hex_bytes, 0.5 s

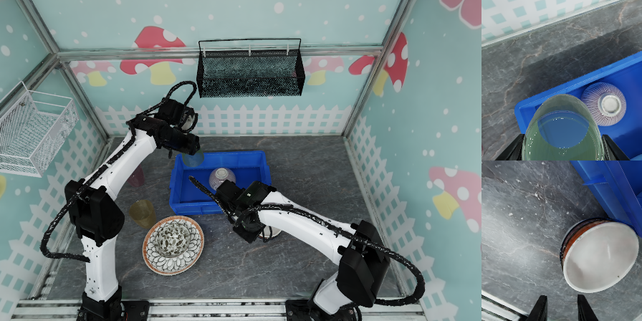R 40 735 335, 8 97 22, 62 -23 75, 28. L -185 667 619, 21 83 52, 93 -1 -36, 62. Camera 884, 0 77 64, 100 0 0

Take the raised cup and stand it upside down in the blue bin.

8067FD7F7800800800B248047F87FD8028047FCC56
